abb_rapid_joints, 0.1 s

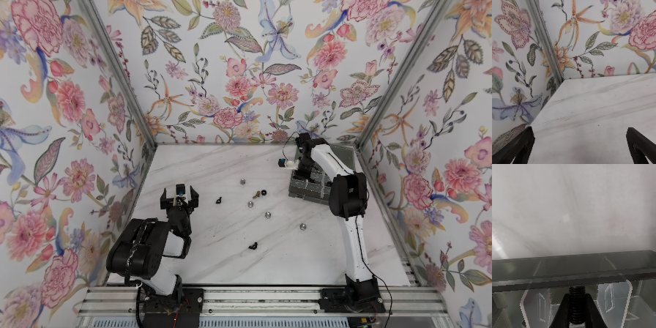R joints 13 141 127 -68 0 -61, 499 -196 47, 13 3 -99, 95 -29 11, 15. L joints -7 91 11 77 -23 12, 361 329 143, 96 29 -5, 27 -94 -23, 95. Camera -126 57 890, 64 0 -77, 0 -100 0
T_ROB_R: MoveAbsJ [12.8,141.4,127.3,-67.9,-0.4,-61.3], vmax, fine, tool0;
T_ROB_R: g_MoveTo 14.9;
T_ROB_L: MoveAbsJ [-6.7,91.4,11.4,77.1,-23.0,12.0], vmax, fine, tool0;
T_ROB_L: g_MoveTo 94.6;

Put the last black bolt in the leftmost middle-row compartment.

T_ROB_R: MoveAbsJ [12.7,141.1,126.9,-67.7,0.7,-62.0], vmax, fine, tool0;
T_ROB_R: g_MoveTo 0.0;
